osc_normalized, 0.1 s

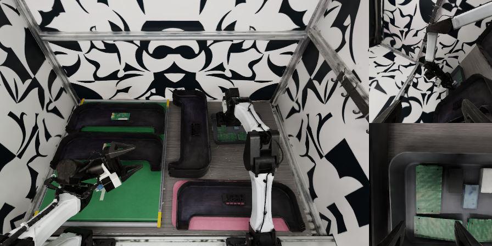R 536 -256 71, 32 4 -95, 6 -100 -2, 62. L 227 112 296, 23 -96 13, -41 -22 -89, 72. Camera -104 -43 911, 61 -1 -79, -1 -100 1

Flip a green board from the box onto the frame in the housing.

[0.006, 0.000, -0.005, -0.001, -0.006, 0.001, -0.38, 0.000, 0.000, 0.000, 0.000, 0.000, 0.000, -0.60]
